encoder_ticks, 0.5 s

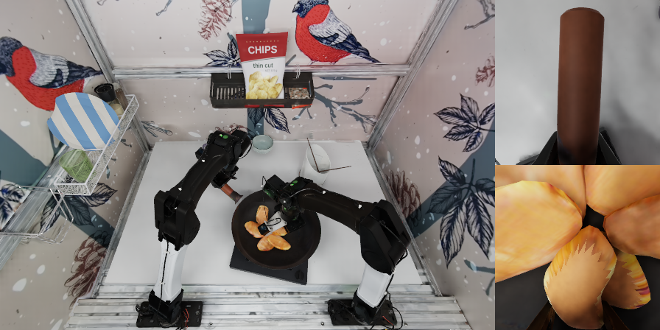R joints 42 105 80 -63 7 -74, 268 -92 80, 9 -6 -99, 90 44 5, 39. L joints -28 122 126 -91 -21 -80, 391 162 182, 20 29 -94, 80 -60 -2, 31. Camera -119 51 884, 64 0 -77, -1 -100 -1
2528,3239,2953,1330,2130,1206,39,1727,3437,3484,1012,1813,1134,31

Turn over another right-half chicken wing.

2534,3231,2974,1308,2131,1205,35,1727,3437,3484,1012,1813,1134,25
